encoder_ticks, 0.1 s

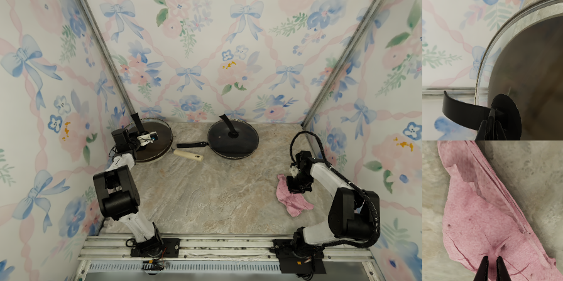R joints -7 87 54 -58 0 0, 239 -334 53, -1 0 -100, -12 -99 1, 9. L joints 23 101 64 12 24 85, 495 440 174, 92 -6 -39, -40 -27 -88, 6. Camera -118 78 882, 63 -1 -77, 1 -100 1
1970,3032,2660,1391,2051,2051,9,2314,3195,2775,2183,2322,3011,6

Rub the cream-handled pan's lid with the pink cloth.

1968,3034,2665,1391,2048,2050,0,2313,3190,2777,2201,2315,3010,0
